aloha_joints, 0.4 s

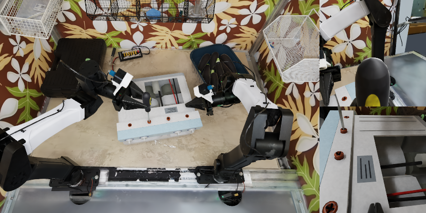R joints -5 90 61 -74 -67 -106, 245 -171 180, -2 93 -37, 100 3 3, 0. L joints -32 78 52 29 80 -3, 178 -5 325, -39 -92 0, -92 39 1, 27. Camera -113 -36 834, 48 -2 -88, -2 -100 1
[-0.565, 1.364, 0.916, 0.508, 1.399, -0.053, 0.29, -0.093, 1.563, 1.062, -1.295, -1.177, -1.856, 0.00]

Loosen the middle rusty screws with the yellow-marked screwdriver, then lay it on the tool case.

[-0.566, 1.397, 0.913, 0.539, 1.447, -0.055, 0.00, -0.094, 1.572, 1.040, -1.289, -1.106, -1.860, 0.00]
